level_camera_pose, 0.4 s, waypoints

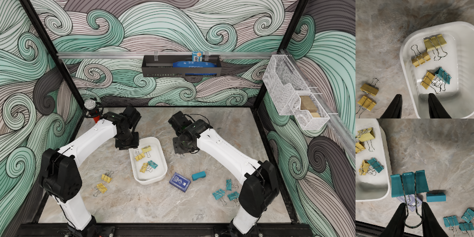R 20 702 441, -13 93 34, 98 6 21, 19. L -225 750 478, 0 98 18, 99 -2 12, 37. Camera 893, 0 75 66, 100 0 0
R505676360487593534598506521019 L444687370500598518599498512037

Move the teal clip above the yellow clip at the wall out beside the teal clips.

R542680345498597525600502500000 L457693380492599514591501541038
